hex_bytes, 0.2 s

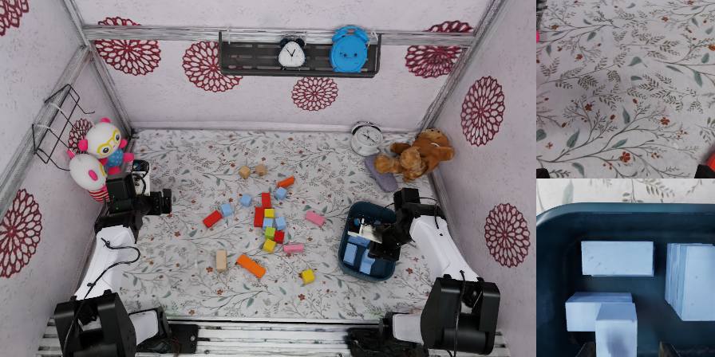R 307 889 374, -24 97 9, 35 -1 94, 40. L -328 810 508, 2 65 76, 100 0 -2, 89. Camera 981, 0 82 57, 100 -1 0

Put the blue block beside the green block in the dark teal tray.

96883B72F82E82673B8EF800800800800800800021
